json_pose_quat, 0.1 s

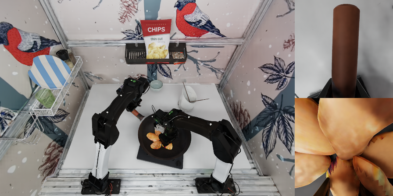R 211 -61 72, -14 4 -99, 61 -78 -12, 40. L 390 162 182, 19 29 -94, 80 -60 -2, 31. Camera -119 51 884, 64 0 -77, -1 -100 -1
{"right": {"position": [0.211, -0.061, 0.072], "rotation": [0.042, -0.942, -0.329, 0.057], "gripper": 0.040}, "left": {"position": [0.390, 0.162, 0.182], "rotation": [0.087, -0.881, -0.439, -0.152], "gripper": 0.031}}

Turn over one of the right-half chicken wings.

{"right": {"position": [0.210, -0.063, 0.071], "rotation": [0.036, -0.941, -0.329, 0.065], "gripper": 0.027}, "left": {"gripper": 0.025}}
